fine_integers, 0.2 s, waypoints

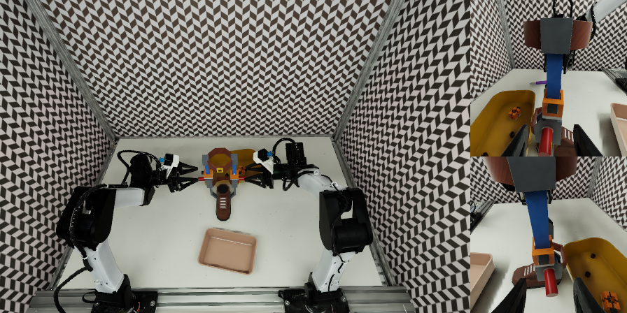R 381 -103 185, 12 96 -25, 99 -13 0, 45. L 376 94 192, 10 -100 -1, -100 -10 -1, 45. Camera -114 -56 892, 63 0 -77, -1 -100 -1
38127,-10255,18544,-14975,-13173,-11592,4454,37634,9393,19200,12860,-11773,12819,4478

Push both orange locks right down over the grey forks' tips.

37870,-11872,19547,-15165,-13127,-12065,4508,37741,10939,19915,13256,-11524,13316,4538
